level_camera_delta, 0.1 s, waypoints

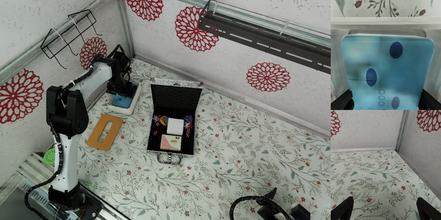R 399 649 9, 73 22 64, 67 -7 -74, 93. L -210 723 492, 3 99 12, 97 1 -26, 86. Camera 764, -1 87 49, 100 1 0

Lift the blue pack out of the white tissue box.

R500500500 L500513495496499501499
